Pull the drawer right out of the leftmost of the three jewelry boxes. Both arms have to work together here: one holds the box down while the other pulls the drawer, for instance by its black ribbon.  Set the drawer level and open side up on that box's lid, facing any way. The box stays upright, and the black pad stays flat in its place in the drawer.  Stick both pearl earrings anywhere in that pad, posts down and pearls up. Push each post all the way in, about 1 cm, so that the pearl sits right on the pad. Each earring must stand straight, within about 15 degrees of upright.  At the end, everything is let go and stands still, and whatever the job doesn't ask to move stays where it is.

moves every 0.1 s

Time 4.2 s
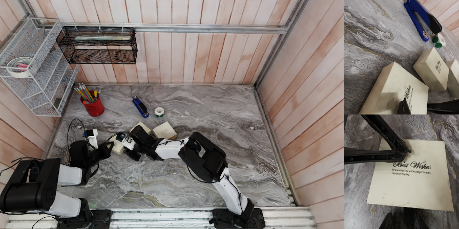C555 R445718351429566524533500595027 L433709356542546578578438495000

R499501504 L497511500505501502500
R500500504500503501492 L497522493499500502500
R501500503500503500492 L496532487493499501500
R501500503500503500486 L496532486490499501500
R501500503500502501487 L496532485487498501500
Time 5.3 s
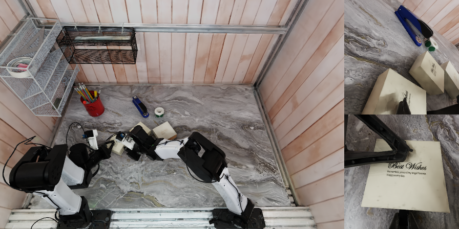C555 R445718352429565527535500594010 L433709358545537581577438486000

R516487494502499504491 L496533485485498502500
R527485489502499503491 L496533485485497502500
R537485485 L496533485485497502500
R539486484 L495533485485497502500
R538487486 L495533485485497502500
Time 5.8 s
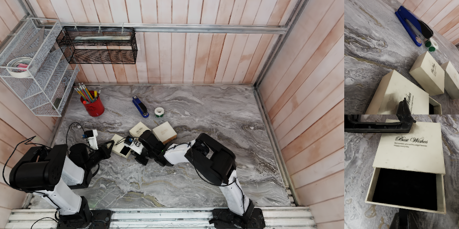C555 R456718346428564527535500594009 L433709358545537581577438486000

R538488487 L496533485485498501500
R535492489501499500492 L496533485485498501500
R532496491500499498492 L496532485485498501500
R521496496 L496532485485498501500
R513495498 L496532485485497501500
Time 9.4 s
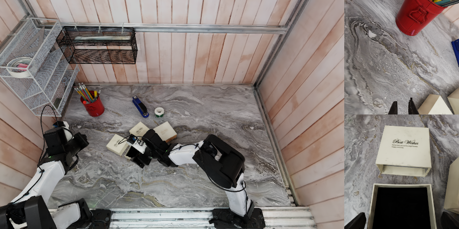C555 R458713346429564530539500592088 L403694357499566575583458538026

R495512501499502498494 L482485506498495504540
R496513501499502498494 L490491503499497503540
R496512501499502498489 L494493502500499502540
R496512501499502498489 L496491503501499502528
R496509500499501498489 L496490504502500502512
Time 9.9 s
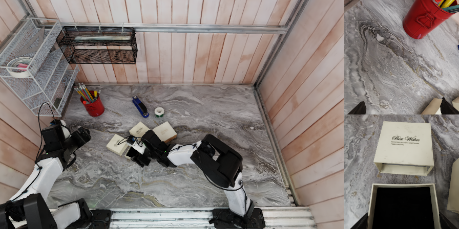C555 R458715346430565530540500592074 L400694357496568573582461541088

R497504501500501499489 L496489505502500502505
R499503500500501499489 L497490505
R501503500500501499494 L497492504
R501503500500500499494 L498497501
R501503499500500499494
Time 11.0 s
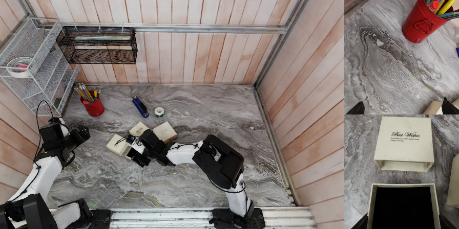C555 R459713345434570529541501591073 L399692359495567574583462541089

R501440501501501501500
R490448507503502504500
R484461510503503505500
R474479512502503504500
R467491515501504502500
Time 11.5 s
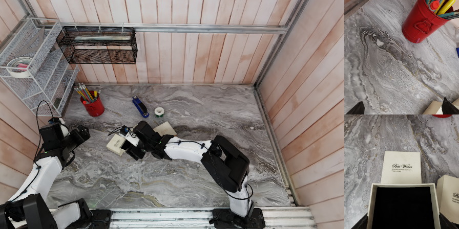C555 R453699349433567533543499590073 L399692359495567574583462541089

R461503518500504501500
R461508518499504500500
R466505516499504501500
R470500514500503502500
R479496509501502503500
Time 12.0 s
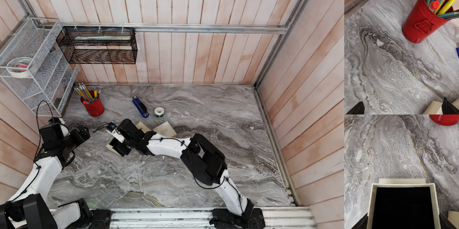C555 R439705355435568534546499589073 L399692359495567574583462541089

R485496506501501503500
R493495504
R495493503
R497492502
R497492502
R497492502
R497492502
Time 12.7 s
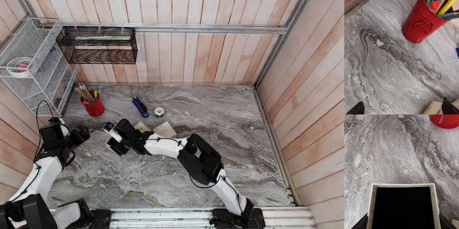C555 R436705356435567535547499588073 L399692359495567574583462541089

R498493502
R498494502
R499496501
R499496501
R499497501
R499497501
R499497501
R499497501
R500497501
R500497501
R500497501
R500497501
R500497501
R500498501
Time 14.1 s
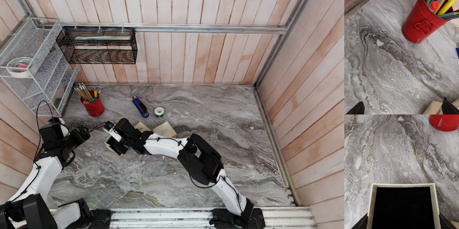C555 R435704356434566536547500588073 L399692359495567574583462541089

R500498501
hold
R500500501
R499502501
R499504500
R499506500
R500507500
R501509499
R502510499499500499516
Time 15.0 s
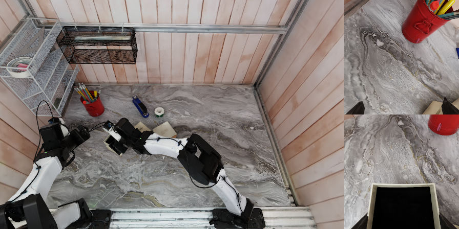C555 R435703357433565536547499588073 L399692359495567574583462541089

R502510499499500499516
R503511498499500498511
R503512497
R504513497498500497500
R504513498498500497500
R504503498499500499500
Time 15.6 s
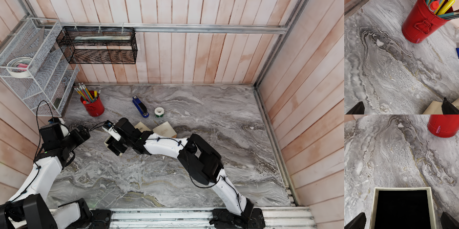C555 R434703357432564537547499588087 L399692359495567574583462541089

R504494498500500500500
R503483498501500502500
R501469499503500504500
R500457499504500506500
R500446500505500508500
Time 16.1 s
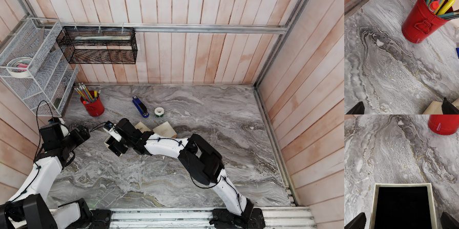C555 R435702357432564537547499588087 L399692359495567574583462541089

R500439500505500510500
R501439500505500510500
R506444497504499508500
R510449495504499506500
R534466487499498498500
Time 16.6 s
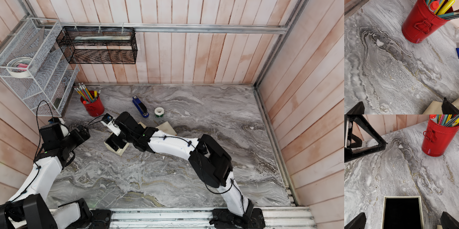C555 R435687357427556540547499588087 L399692359495567574583462541089

R557482479495497490500
R575498475492497484494
R579507476492497482494
R578513474491497481489
R577517472490496480489
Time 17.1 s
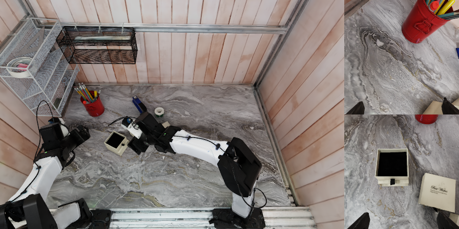C555 R460686350437569535548499588079 L399692359495567574583462541089

R578517471490496480489
R579515471490496480489
R579514470490495481489
R578514470490495481489
R579515469489494480489
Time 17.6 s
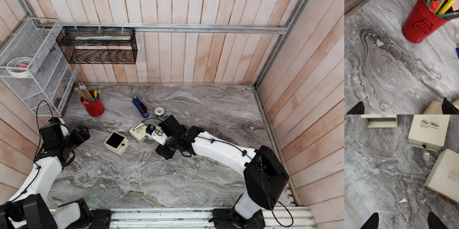C555 R492694341457587525548498588056 L399692359495567574583462541089

R579515468489494480489
R579515467488494480489
R579516466488494480489
R579515467488494480489
R580515468489494479489
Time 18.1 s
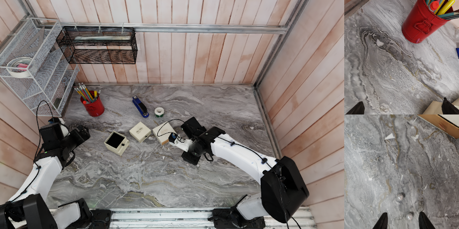C555 R518700334475596514547499588037 L399692359495567574583462541089

R578517470489495478493
R576520472489495478500
R551521478489496482500
R526520483490496486500
R509512488493496491500
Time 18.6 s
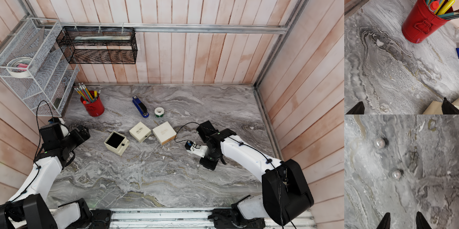C555 R541708328496600504548499588031 L399692359495567574583462541090

R505507489494497494500
R505500491497498497500
R504499491497498498500
R504499491497498498500
R504499490497498498500
R504499491497498498500
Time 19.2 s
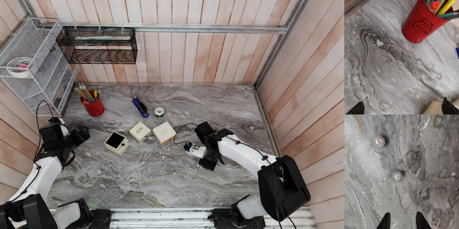C555 R541710327499600502546499589031 L399692359495567574583462541090

R503499492497498498500
R503499493498499499500
R502499496
R501499498
hold
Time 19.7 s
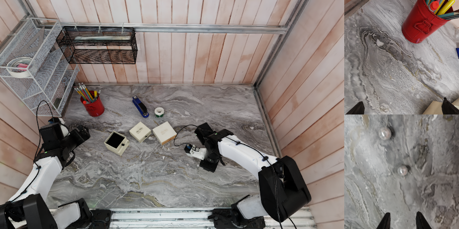C555 R542710325500600500545500589031 L399692359495567574583462541090

hold
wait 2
R499504502498498493500
R499508503497496487500
R495512505495494482500
R492513509495494480500
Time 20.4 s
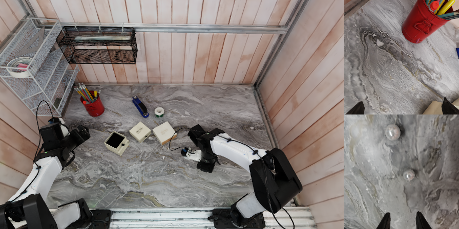C555 R541713325511599495538500592031 L399692359495567574583462541090

R491513511495494480500
R491513510494494479500
R492513508494494479500
R491513507494494479500
R493511505496496484500
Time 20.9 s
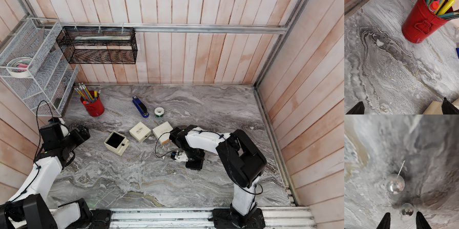C555 R535719328534593490527501596031 L399692359495567574583462541090

R495508504497498489500
R499504502498500494500
R500502502499501496500
R501502501499501497500
R502502501499501496500
R502502501499501496494
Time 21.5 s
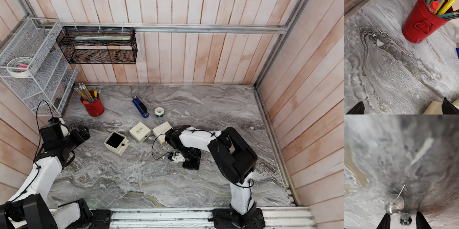C555 R533720329538592489525501597029 L399692359495567574583462541090

R501502501499501496494
R501502501499501497489
R501501500499501497489
R502500499499501498489
R502500499499501499491
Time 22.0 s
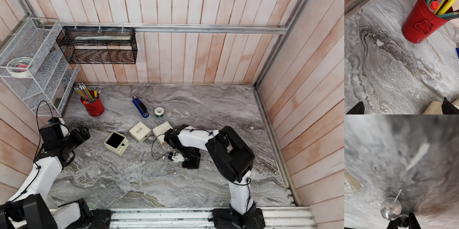C555 R534721329540591488526501596013 L399692359495567574583462541090

R501500499500500500494
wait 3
R500500500500500500504
hold
R498487501504501505500
R496473503509501509500
R475464508514503518500
R453460514517504526500
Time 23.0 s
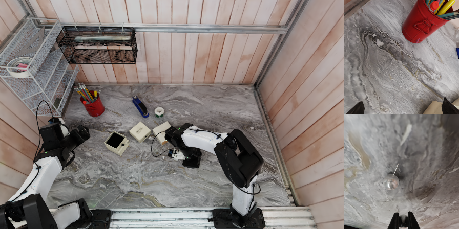C555 R531714330533594496527495596012 L399692359495567574583462541090

R432469519516505530500
R418477525515505532500
R411478529516506534500
R409476531516506535500
R408475531515506535500
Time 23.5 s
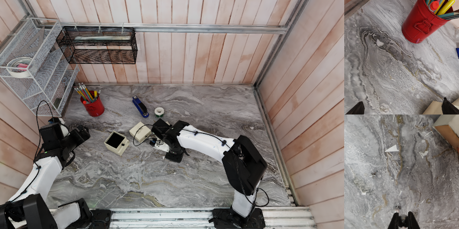C555 R505705338502599514534486593012 L399692359495567574583462541090

R407474531515505535500
R405473530514504536500
R404471529512502537500
R404468529511500538500
R403464530510498539500
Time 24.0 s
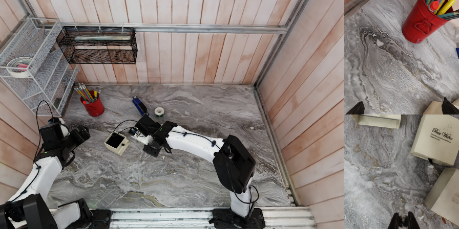C555 R478699346473592527541486590012 L399692359495567574583462541090

R404461529510497540500
R403458528510496541500
R405456527510496541500
R405454527510496541500
R414466524508496536500
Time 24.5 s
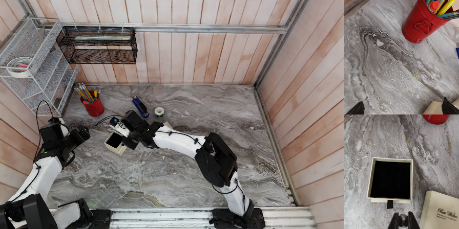C555 R446693356439572534543494590012 L399692359495567574583462541090

R422478521506497531500
R449495514503498519500
R471506508501498510500
R484498504502498507500
R485487505503498509500
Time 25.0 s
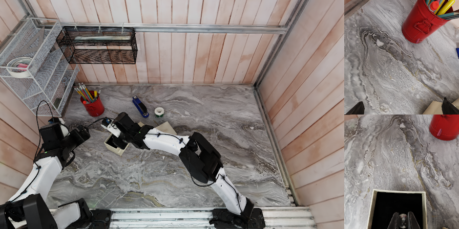C555 R434700359433567533543499590012 L399692359495567574583462541090

R485481506504499509500
R485481506504499510500
R485481506504499510500
R485481506504499509500
R486482505504498509500
R489485504503499507500
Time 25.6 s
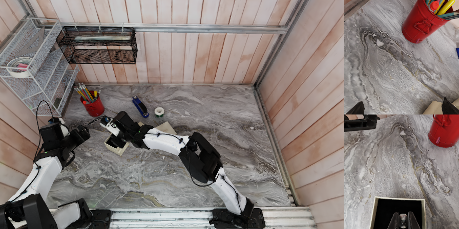C555 R432697360430563533542499591012 L399691359495567574583462541090

R493490503502499505500
R496495502501500503500
R498498501
hold
hold
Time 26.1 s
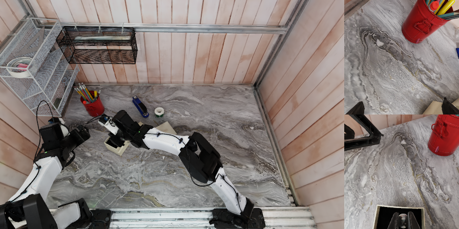C555 R430695361427559534542499591012 L399691359495567574583462541090

R501502500
R501502500
R501502500
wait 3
R500506499499500498500
R500511498499500497500
R499515497499500496500
R500517495498500496500
R500515496498500496500
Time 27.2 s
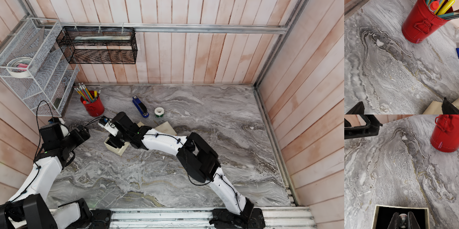C555 R429699360428561533541500591012 L399691359495567574583462541090

R501513497499500497500
R501511499499500497500
R502511499499500497500
R501511499499500497500
R501511499
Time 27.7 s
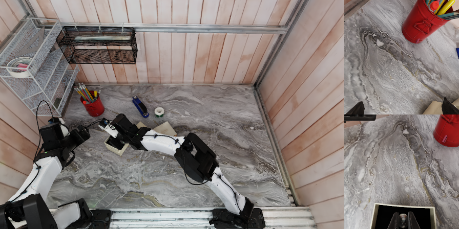C555 R429702360429563532541500591012 L399691359495567574583462541090

R502510499
R503511499
R504513498
R505515498499500497500
R505515497499500497500
R505515497499500497500
R505514497499500497500
R505515497499500497500
R505515497499500497500
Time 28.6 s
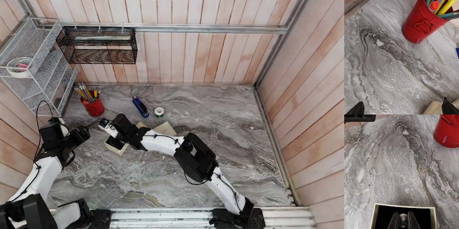C555 R429702360429562532541500591012 L399691359495567574583462541090

R505515497499500497500
R505514497499500496500
R506513497498500496500
R506513497498500496500
R505512497498500496500
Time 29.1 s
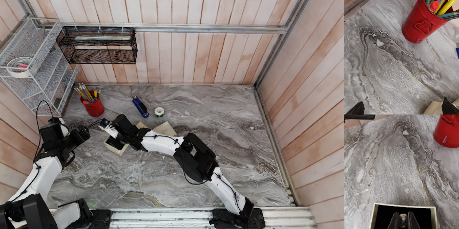C555 R429703360428561533541500591012 L399691359495567574583462541090

R505511497498500496500
R505510497498500496500
R505509497498500496500
R504508498498500497500
R503507497
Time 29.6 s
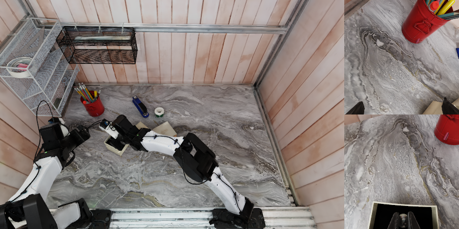C555 R429704360429563532541500591012 L399691359495567574583462541090

R503506498
R502505499
R501504499
R501503499
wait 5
R500500500500500500508
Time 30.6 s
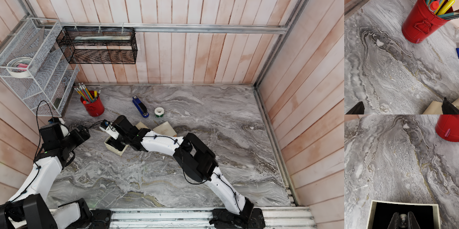C555 R430705359430564532541500591012 L399691359495567574583462541090

R500499500
R500497500500500500514
R500496500500500500509
R499487501501500502500
R498479501502500503500
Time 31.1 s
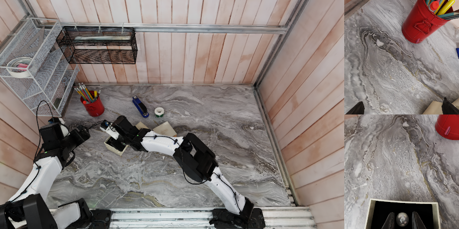C555 R430706359431565532542500591022 L399691359495567574583462541090

R499470501503500505500
R499460501503500506500
R499450501504500508500
R498440502505500510500
R496429503507500512500
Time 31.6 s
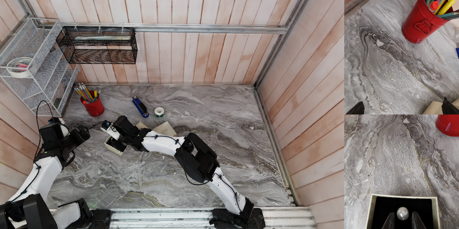C555 R432705358432567531542500591021 L399691359495567574583462541090

R493418505509500515500
R496409505510501515500
R500402505511501516500
R527415498507504507500
R552432490502507498500
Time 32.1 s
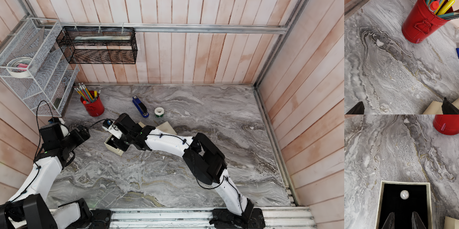C555 R440698354436571530542501591021 L399691359495567574583462541090

R570452486498508491509
R573464487497509488509
R574473490496509488505
R574479491495509487500
R572479490495509487500
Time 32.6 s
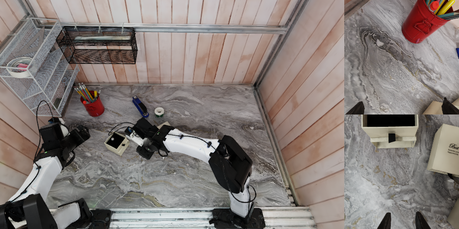C555 R469701343460589522548500587030 L399691359495567574583462541090

R569478490495508488500
R568478490495507489500
R568481490494507489500
R568484490494506489500
R567487491495505488500
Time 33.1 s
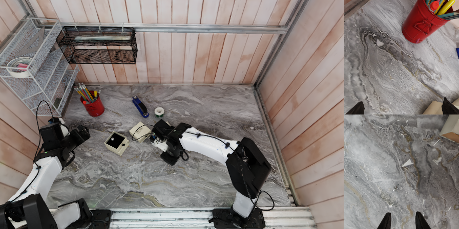C555 R504706332491600504558502581030 L399691359495567574583462541090

R563491493495504489500
R560494496496503491500
R535499505501502498500
R512503511506501504500
R492496518510500508500
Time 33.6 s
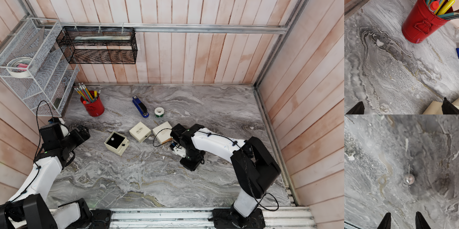C555 R526712324509599489563503578030 L399691359495567574583462541090

R483489522512500510500
R481484525512500510500
R483484523511500510500
R483484522511500510500
R483484522511500510500
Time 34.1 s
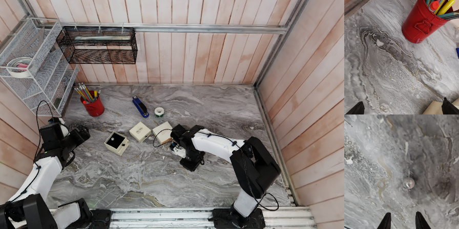C555 R525713325507599491563503578030 L399691359495567574583462541090

R484484520510500509500
R487485517508500507500
R491489512506500505500
R496495505503500502500
hold
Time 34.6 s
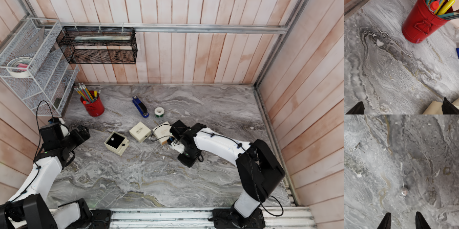C555 R521709330500600499562501578030 L399691359495567574583462541090

R502501499
R502501499
R502501499
R502501499
R501501499
R501501499
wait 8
R499507502500500501500
R497512504501501502500
R497519504
R497525503
R498529502
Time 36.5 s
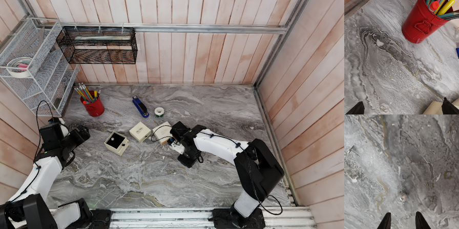C555 R521713331499600501562500578030 L399691359495567574583462541090

R499530501499502500500
R501525499
R501519498499502499500
R501512498
R501509498498501499500
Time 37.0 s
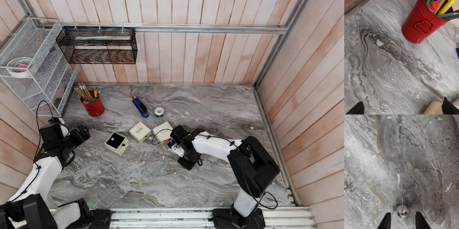C555 R522718331500600500563500578030 L399691359495567574583462541090

R502508498
R502508498
R502508497498501499494
R502508497498501499494
R501508498498501499489
R501507498498501499489
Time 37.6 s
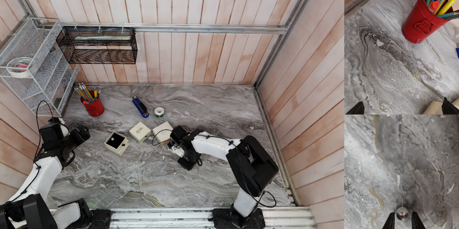C555 R522719330501600499563500578018 L399691359495567574583462541090

R501505499499501500489
R500502499500501500492
R500500500500501500495
hold
hold
